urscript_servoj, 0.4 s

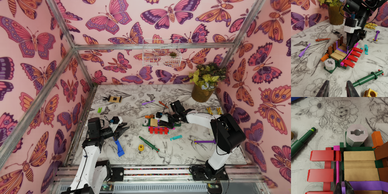R joints 28 101 57 -17 -38 -50, 292 -29 71, 4 73 -68, 100 -5 0, 4. L joints 9 48 25 -17 64 37, 225 186 184, 48 -84 -27, -87 -50 0, 28. Camera -120 61 885, 63 1 -78, -1 -100 -2
servoj([0.4899, 1.7705, 0.9919, -0.2966, -0.6630, -0.8718]) # right
rq_move(245) # right
servoj([0.1644, 0.8380, 0.4290, -0.2897, 1.1205, 0.6391]) # left
rq_move(181) # left

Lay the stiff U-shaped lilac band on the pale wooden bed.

servoj([0.4869, 1.7731, 0.9918, -0.3089, -0.6637, -0.8710]) # right
rq_move(210) # right
rq_move(183) # left
